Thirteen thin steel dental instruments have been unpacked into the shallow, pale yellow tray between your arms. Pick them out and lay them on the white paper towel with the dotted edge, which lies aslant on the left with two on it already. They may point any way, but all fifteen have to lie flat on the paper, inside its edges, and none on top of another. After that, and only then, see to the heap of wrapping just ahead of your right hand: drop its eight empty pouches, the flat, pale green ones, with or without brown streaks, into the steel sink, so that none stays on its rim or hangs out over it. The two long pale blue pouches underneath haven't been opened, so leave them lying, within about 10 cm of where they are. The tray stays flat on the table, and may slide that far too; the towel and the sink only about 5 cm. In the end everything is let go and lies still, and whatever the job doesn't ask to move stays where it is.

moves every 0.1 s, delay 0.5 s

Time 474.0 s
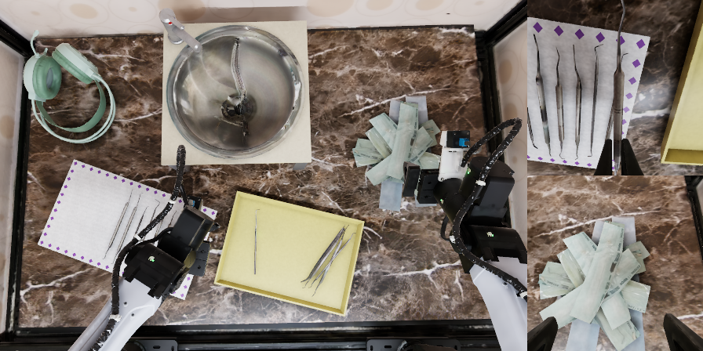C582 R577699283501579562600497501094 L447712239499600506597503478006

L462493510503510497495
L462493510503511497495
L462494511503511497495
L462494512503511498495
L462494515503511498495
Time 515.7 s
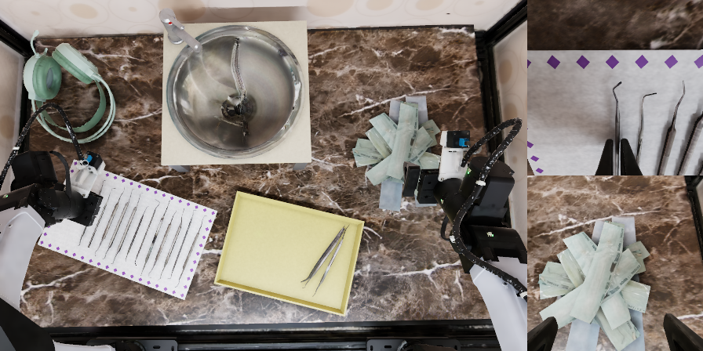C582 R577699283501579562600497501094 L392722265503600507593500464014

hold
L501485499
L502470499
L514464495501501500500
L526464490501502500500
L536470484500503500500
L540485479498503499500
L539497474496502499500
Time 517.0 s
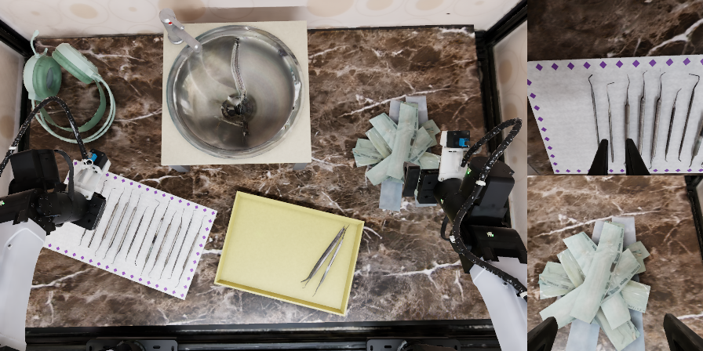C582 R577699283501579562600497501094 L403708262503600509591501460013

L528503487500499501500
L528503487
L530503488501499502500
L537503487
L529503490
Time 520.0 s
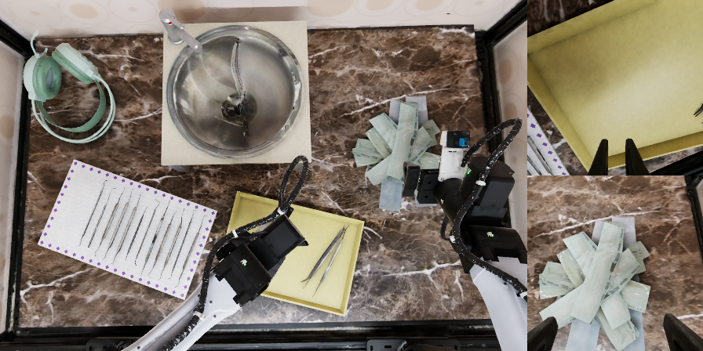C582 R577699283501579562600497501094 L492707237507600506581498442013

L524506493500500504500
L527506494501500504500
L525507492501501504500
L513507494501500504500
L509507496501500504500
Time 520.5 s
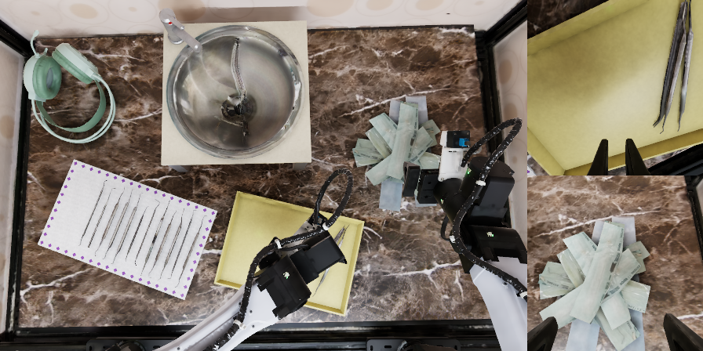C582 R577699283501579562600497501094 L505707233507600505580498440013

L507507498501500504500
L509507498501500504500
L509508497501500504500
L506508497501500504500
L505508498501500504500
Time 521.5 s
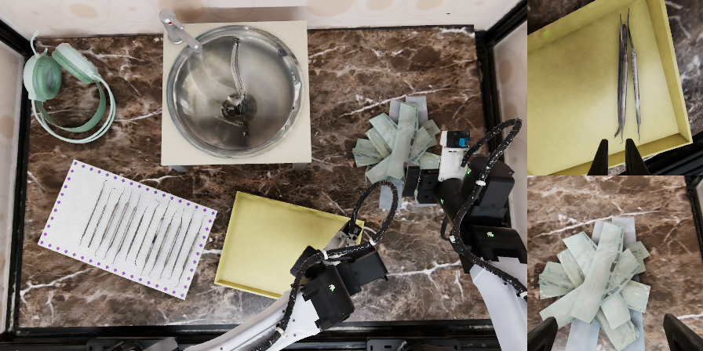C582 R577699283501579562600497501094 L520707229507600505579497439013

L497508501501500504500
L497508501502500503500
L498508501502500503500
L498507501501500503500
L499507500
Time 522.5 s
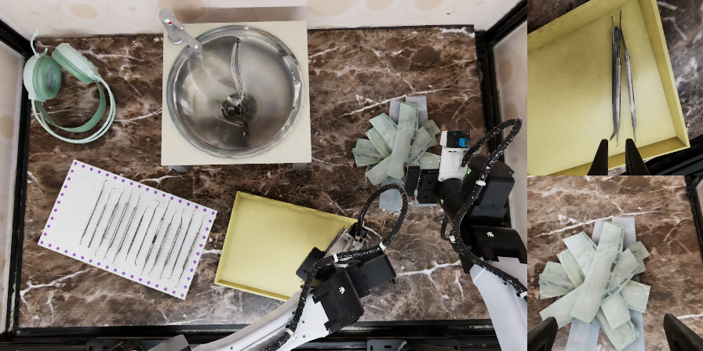C582 R577699283501579562600497501094 L521709229504600505579501438013

L501497501
L501497501
L501498500
L500499500
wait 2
L503506504
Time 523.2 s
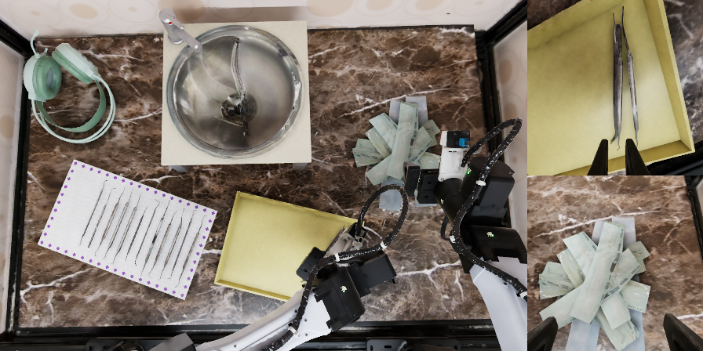C582 R577699283501579562600497501094 L521709229503600506579501438013

L507511507
L509515510
L508519510
L506519509
L505516508
L505512509
L504512508
L502513507
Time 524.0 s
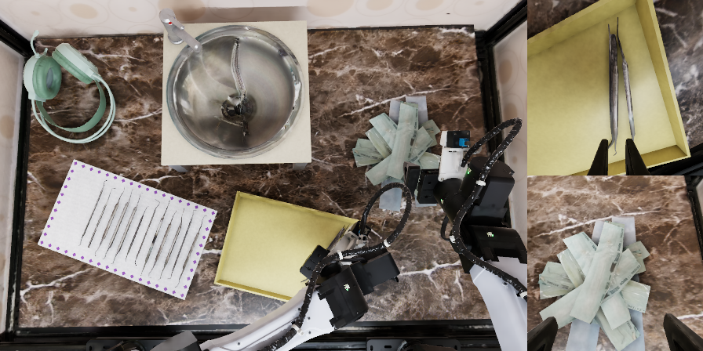C582 R577699283501579562600497501094 L524711230504600506579501438013

L501515505
L500515505
L498514504
L497514503
L495514502
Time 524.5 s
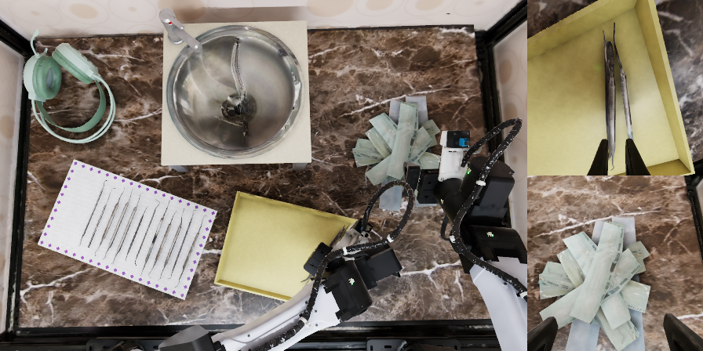C582 R577699283501579562600497501094 L525715231503600506579501438013

L495514502
L495514502
L495512501
L496508501
L499502500
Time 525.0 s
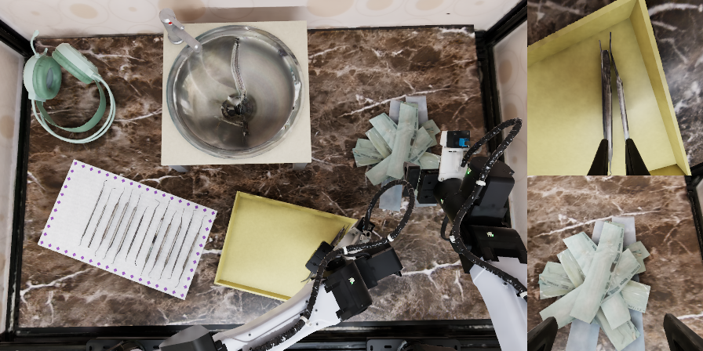C582 R577699283501579562600497501094 L527715232505600507579500438013

hold
hold
hold
L500500500
L500501501
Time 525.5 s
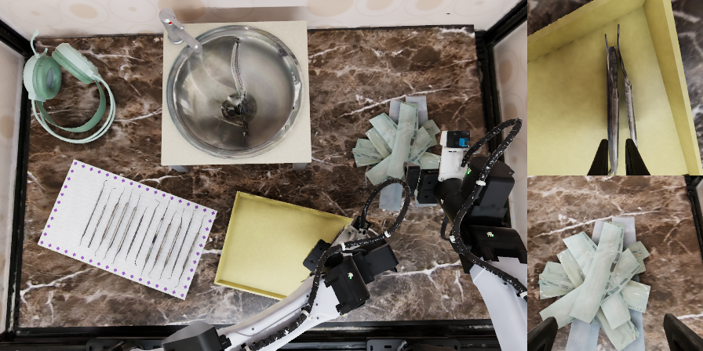C582 R577699283501579562600497501094 L525718232503600506579501438013

L500504501
L500506500
L499508500
L499509500
L499506500
L500504500
L500502500
L499502500
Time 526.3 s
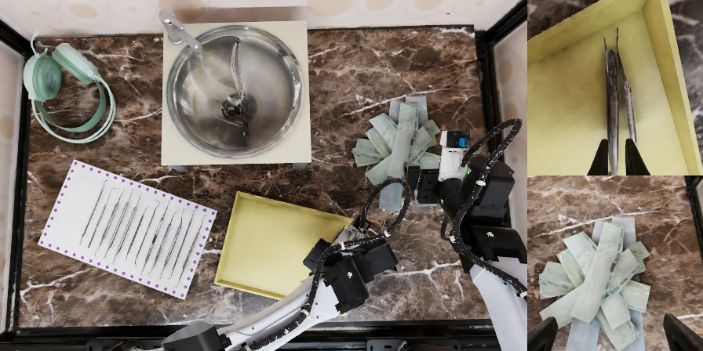C582 R577699283501579562600497501094 L525719233503600506578501438013

hold
L499502500
hold
hold
hold
hold
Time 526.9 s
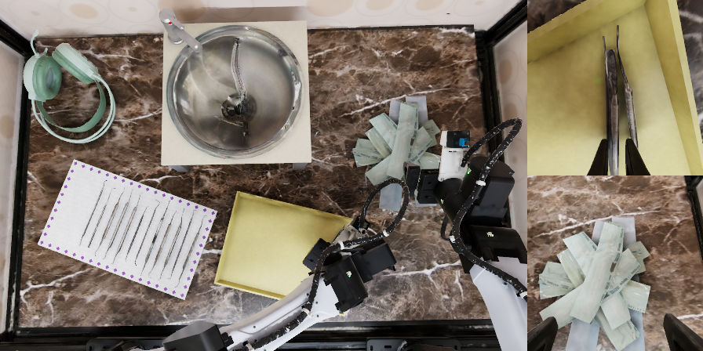C582 R577699283501579562600497501094 L525721233504600506578501438013

L500501499500500500487
L500500499500500500487
L500500500500500500495
hold
hold
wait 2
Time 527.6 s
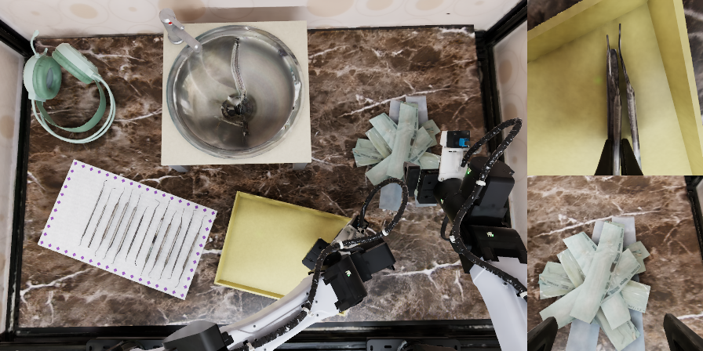C582 R577699283501579562600497501094 L525721233503600506578501438005

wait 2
L500485500
L500470499
L488454502501498499496
L477442505501497498496
L462450507501497499496
L455459508501497498496
L453473507501498498496
L470483504502499497496
L475485506503500496496
L475484508504500494496
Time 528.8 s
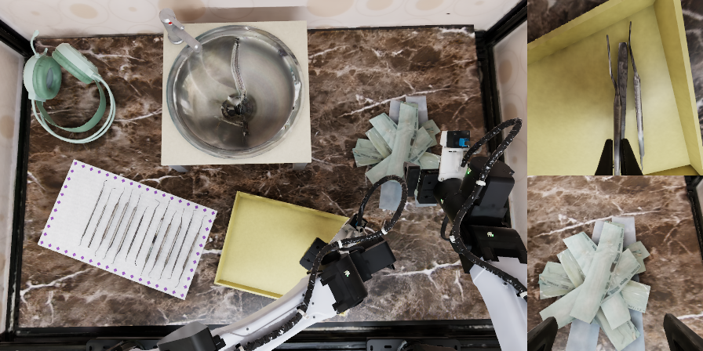C582 R577699283501579562600497501094 L520712234502600505580502440005

L467483509504499494496
L476481510504499494496
L477481512504499494496
L475484511504500494496
L465487508503500496496
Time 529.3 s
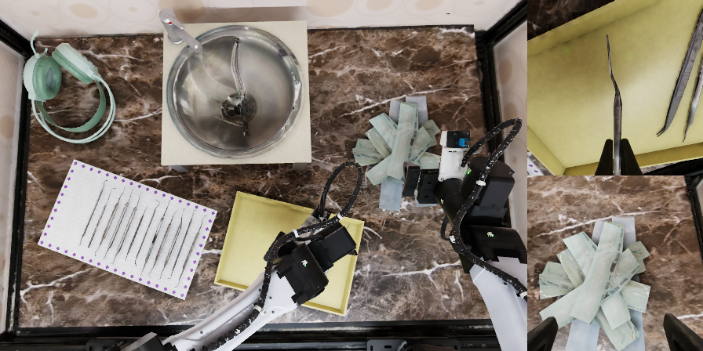C582 R577699283501579562600497501094 L502710236498600503582503443005

L474485508504500496496
L476485509505500495496
L474486510505501495495
L465488509504500496495
L474487510504500496495
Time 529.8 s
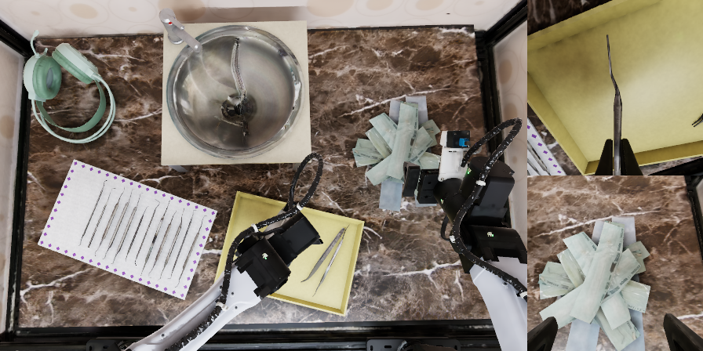C582 R577699283501579562600497501094 L487710239499600502584502446005

L474487510504500496495
L472489509504501496495
L465490508504501497495
L473488508504501497495
L474488508504501497495
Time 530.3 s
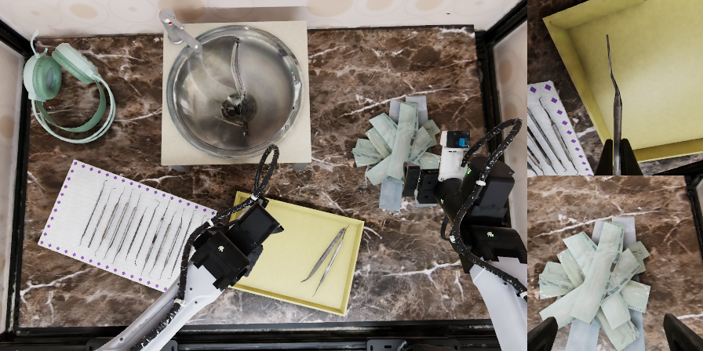C582 R577699283501579562600497501094 L472709242500600503587502450005

L471490508504501497495
L464491506504501497495
L473490506504501498496
L474490507505502498495
L472491507504502498495
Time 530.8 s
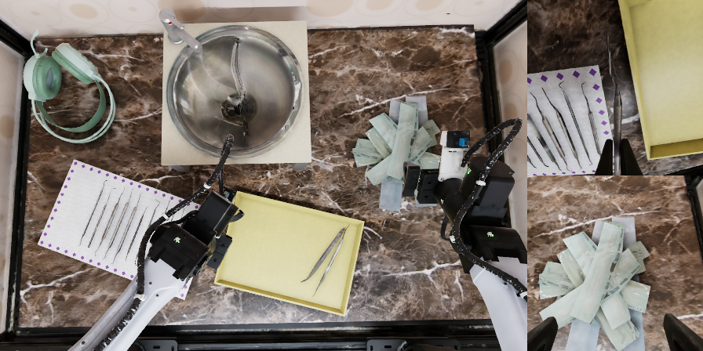C582 R577699283501579562600497501094 L460709245501600503588501452005

L462492506504501498495
L472491506504501498495
L474491507504502498496
L472491509504503499495
L463492510504501499496
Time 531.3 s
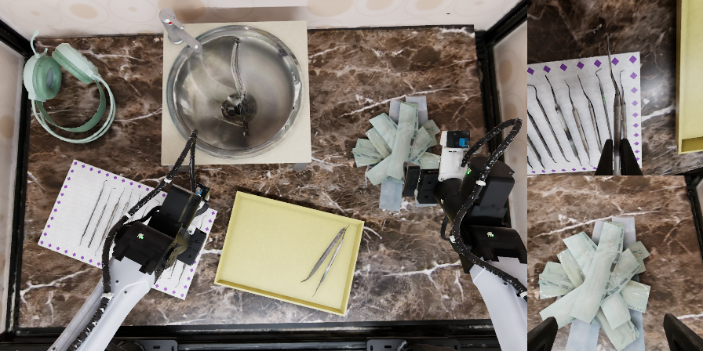C582 R577699283501579562600497501094 L446709246501600503589500454005

L471492508504501499495
L472493507504502499495
L470493508504503499495
L462493509504502499495
L471494509504502500495
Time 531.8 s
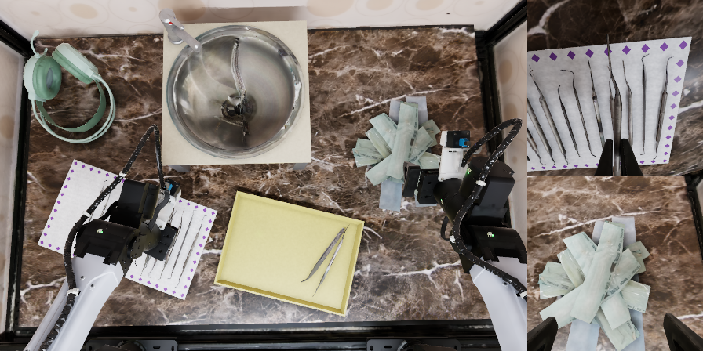C582 R577699283501579562600497501094 L431709249502600503591499458005

L472494513504503500495
L471494517504503500495
L463493521504501500495
L469491520505501500495
L469491518505502500495
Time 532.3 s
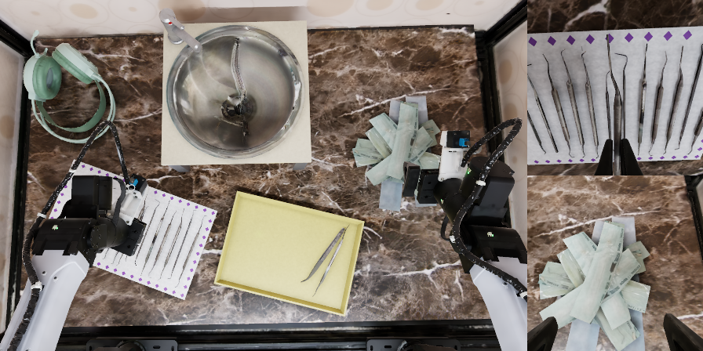C582 R577699283501579562600497501094 L416709250502600503592499462005

L467492516504502500496
L461493517504501500496
L469492514503501500495
L473499512503502500495
L475505512503502500495
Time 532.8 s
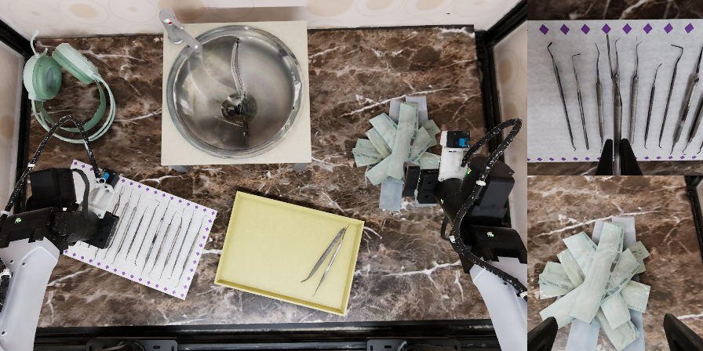C582 R577699283501579562600497501094 L404710253502600503593499463005

L475508512503501500495
L474507513504500501495
L483505515506501501495
L490504515506502501495
L495504514506502501495
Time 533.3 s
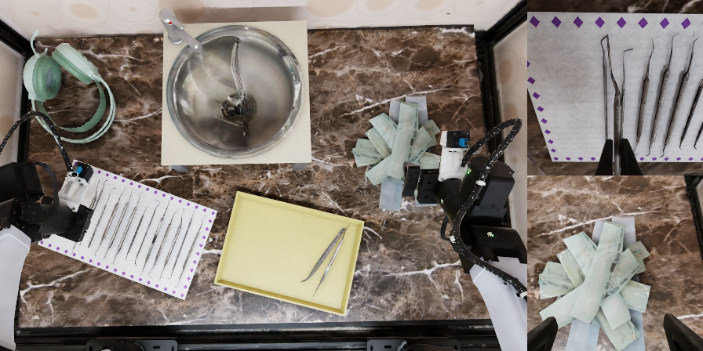C582 R577699283501579562600497501094 L391712256503600503593498464005

L497505511504502501496
L498506508504501500495
L499507505
L499507504
L499506505
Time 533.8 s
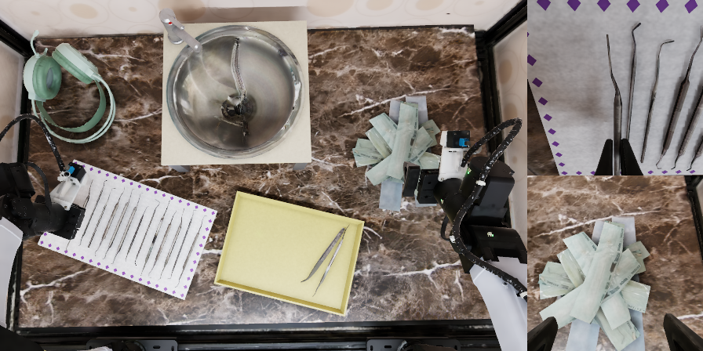C582 R577699283501579562600497501094 L385718258503600503594498465005

L499503505
L500501505
L500499505
L500498505
L500498504
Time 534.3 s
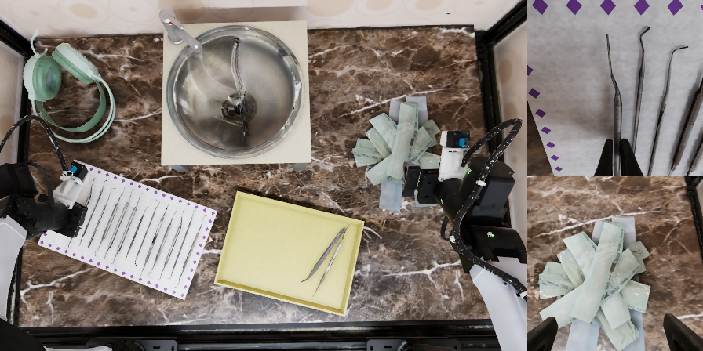C582 R577699283501579562600497501094 L384721258503600505593499464005

L501498503
L500498503
L500498502
L500498502
L500498502
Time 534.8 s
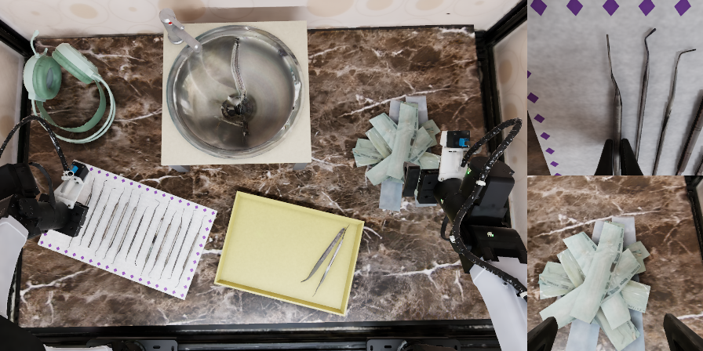C582 R577699283501579562600497501094 L384722259503600505593499464005

L499498501
L499498501
L499498501
L499498501
L499498501
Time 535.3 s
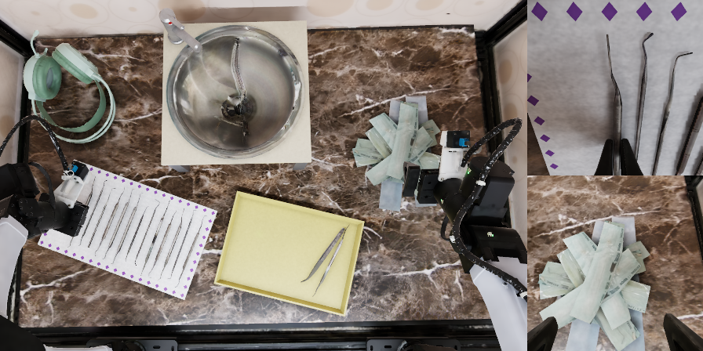C582 R577699283501579562600497501094 L385722259504600506593499464005

L499498501
L499498501
L499498501
L499498501500500501514
L500498501500500501511
L500498501500500501508
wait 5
L500484500
L500468500
L519459496
L538458490500501500500
L553476484498501498500
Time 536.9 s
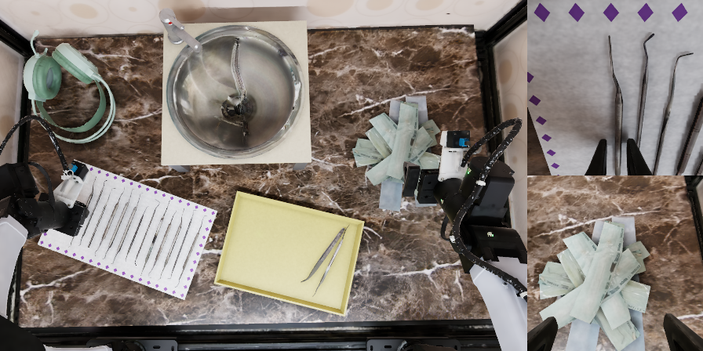C582 R577699283501579562600497501094 L384722260503600506593499464016

L555493480495500497500
L550508477494498497500
L534511481494497498500
L533507484496497499500
L535505487498497499500
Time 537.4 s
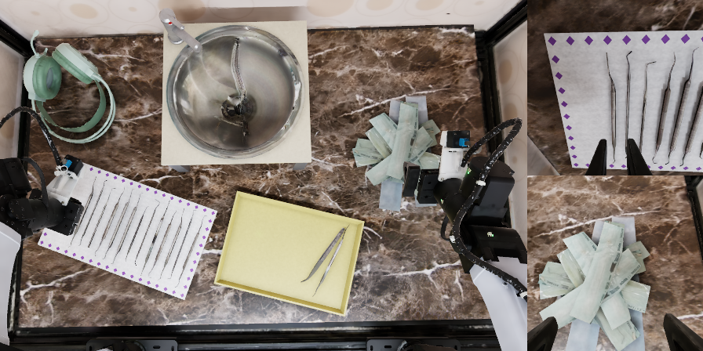C582 R577699283501579562600497501094 L392706261500599512592504461016

L542505485498498499500
L533505488498498499500
L532506489499496500500
L534506488498496500500
L541507485498497500500
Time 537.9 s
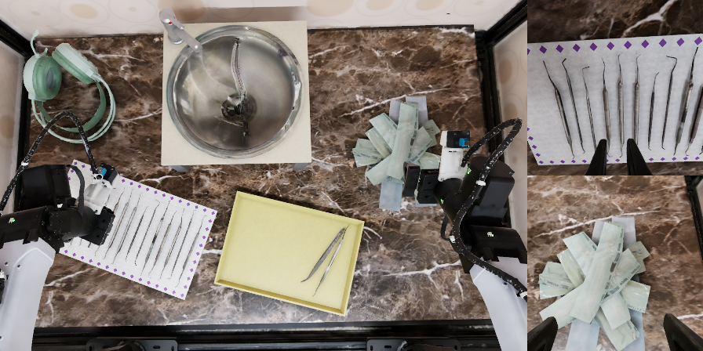C582 R577699283501579562600497501094 L408707255502600508591501459016

L532506489499497500500
L530506488499496500500
L531506488499496500500
L538506488499497500500
L530506490499497500500
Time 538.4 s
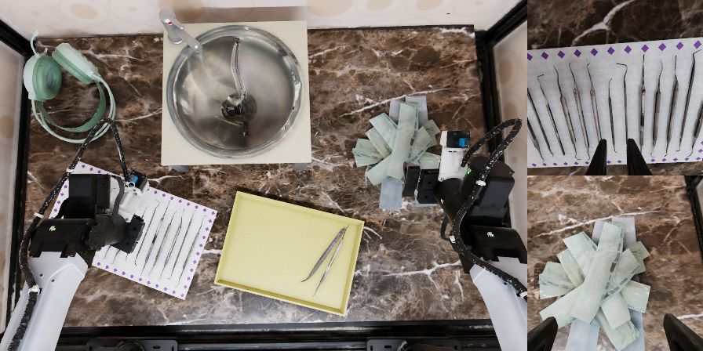C582 R577699283501579562600497501094 L424707252503600508590500456016

L529507490499496501500
L531506490499495501500
L538506489499496501500
L530506492499497501500
L529506495499496501500
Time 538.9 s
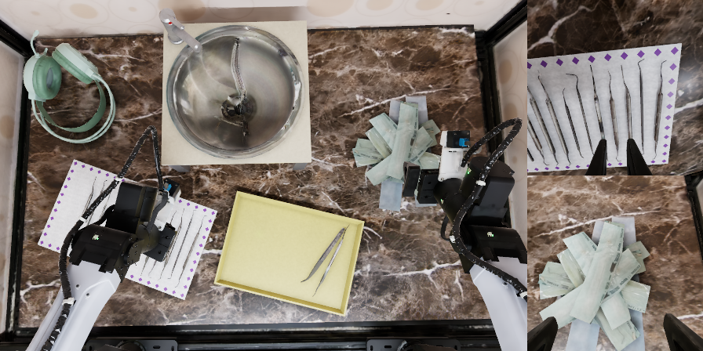C582 R577699283501579562600497501094 L439707248504600507589500454016

L532506496499496501500
L540506495499497502500
L532507495499497501500
L530507495499496502500
L531507494499496502500
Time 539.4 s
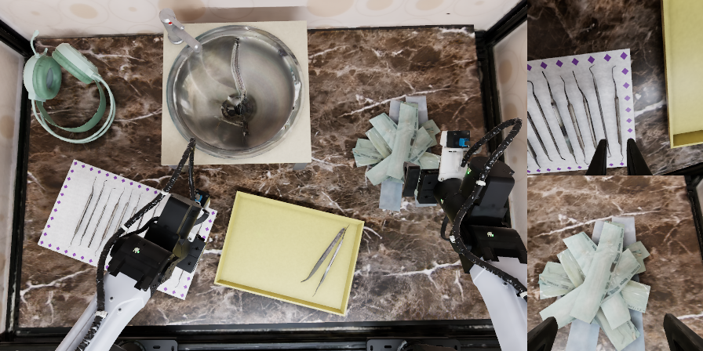C582 R577699283501579562600497501094 L452707243504600507589499454016

L538506494500497502500
L530507493499497502500
L528507493499496502500
L530508493499496503500
L537508492499497503500
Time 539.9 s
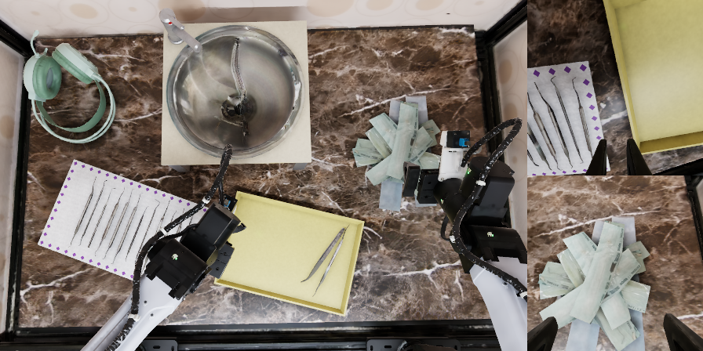C582 R577699283501579562600497501094 L466707241505600507589499454016

L529508492499498503500
L527508492498497503500
L528508492498497504500
L536509491499498504500
L528510490499499504500
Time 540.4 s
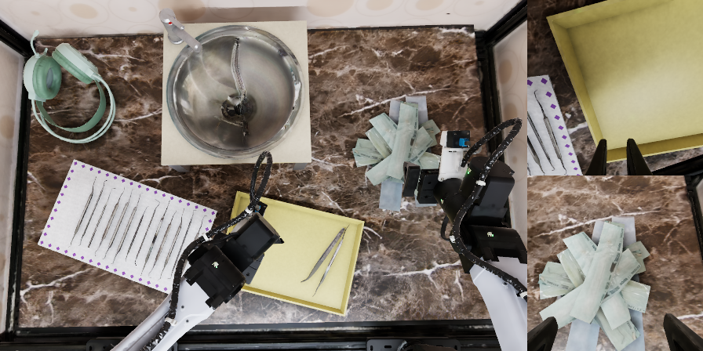C582 R577699283501579562600497501094 L482706238506600508588499452016

L526510490499498504500
L527510492499497504500
L535510492499498504500
L526511491499499504500
L525511490498499505500
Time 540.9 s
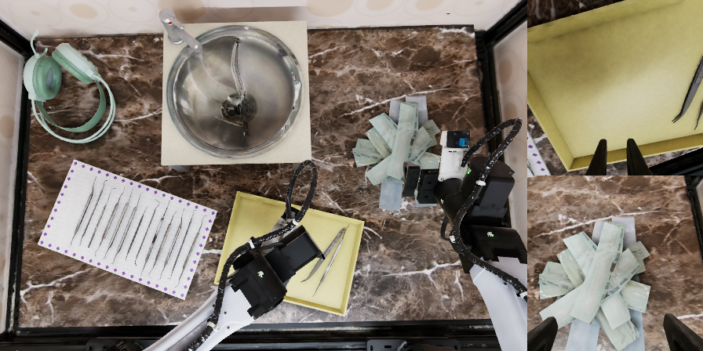C582 R577699283501579562600497501094 L498706234507599508587498451016

L524511491498498506500
L528511492499498505500
L524512490499499505500
L511513491499499506500
L507512494499498506500
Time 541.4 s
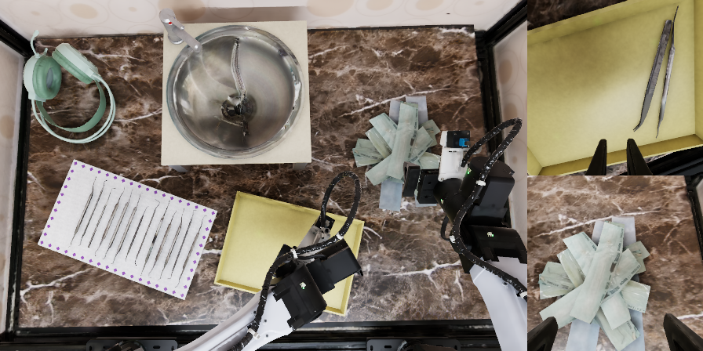C582 R577699283501579562600497501094 L510706231507599507587498451016

L505513496499498506500
L507513496499498505500
L506513495499499505500
L505513495499499505500
L505513495500499505500
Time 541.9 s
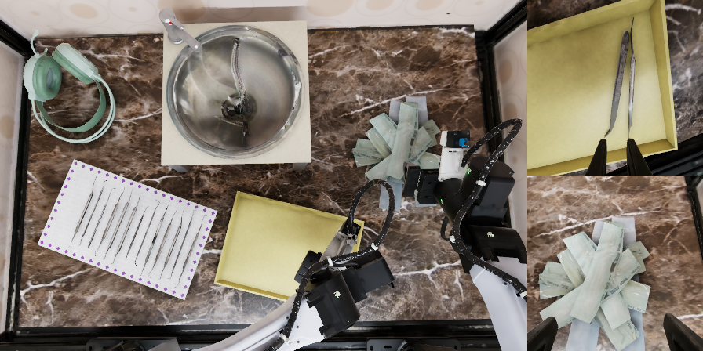C582 R577699283501579562600497501094 L522706229507599507587497450016

L504514495500499505500
L504514495500500505500
L502514496499500505500
L499514498499499505500
L497514498499499505500
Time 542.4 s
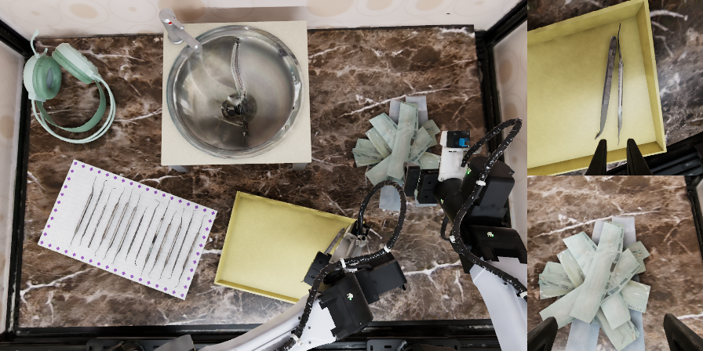C582 R577699283501579562600497501094 L526705228507599507587497451016

L496514498500499505500
L497514498500499505500
L497514498500499504500
L498512498500499504500
L498507499
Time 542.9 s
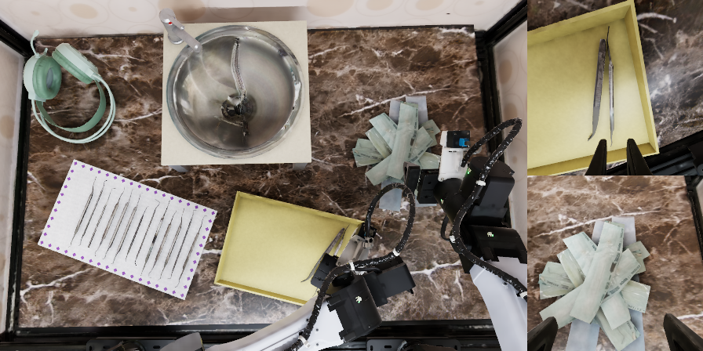C582 R577699283501579562600497501094 L529706227507599507587497450016

L498503499
hold
hold
hold
L500510501
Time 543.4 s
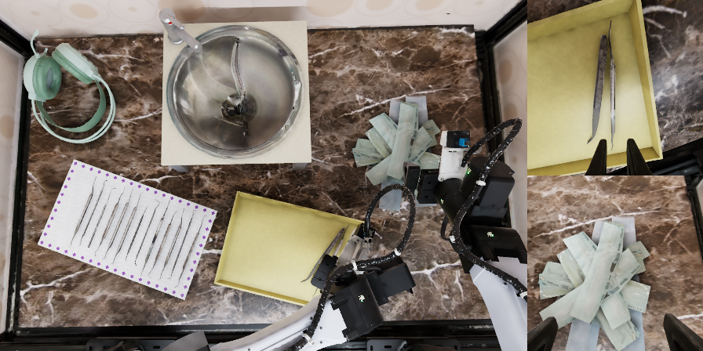C582 R577699283501579562600497501094 L528709227503600507587500451016

L500518502
L500525502
L500526502
L501523503
L501520502
L500515502
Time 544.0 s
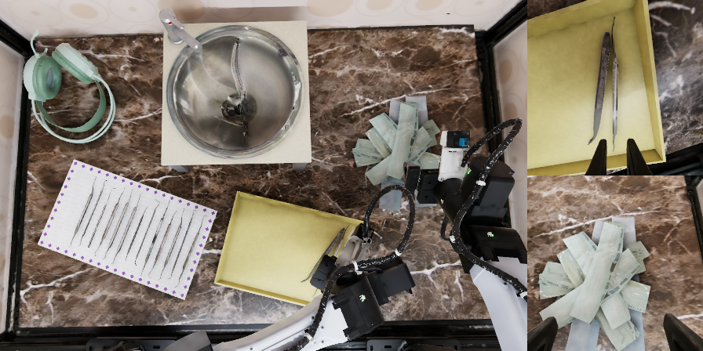C582 R577699283501579562600497501094 L527710227502600507587501452016

L500514502
L500513502
L499514502
L498515501
L497516501
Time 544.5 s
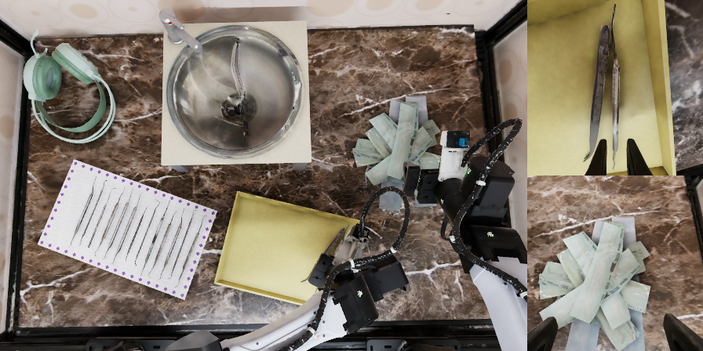C582 R577699283501579562600497501094 L527717227502600507587502452016

L497516501
L498513501
L498510501
L498508501
L497508501
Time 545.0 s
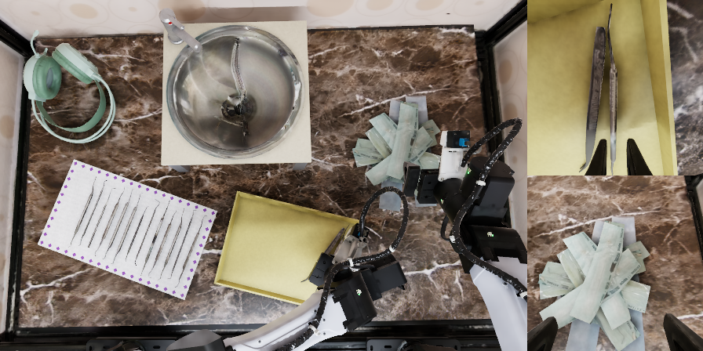C582 R577699283501579562600497501094 L528719227503600507587501452016

L497506501
L498504501
L499502501
hold
hold
